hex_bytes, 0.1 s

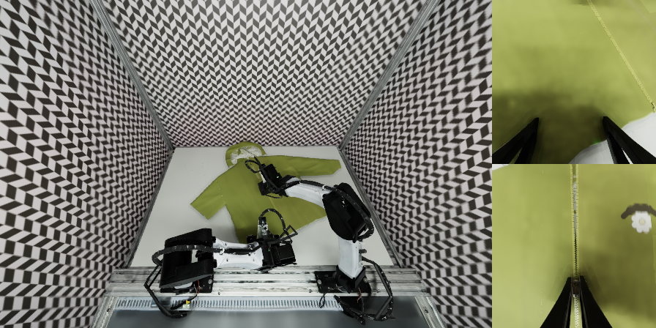R 91 765 459, -20 85 49, 93 1 36, 11. L 65 770 201, 3 78 63, 100 -6 2, 85. Camera 797, -1 78 63, 100 1 0

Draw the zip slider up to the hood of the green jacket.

85D7F38498008447F8FFF8008008007FA80080718F
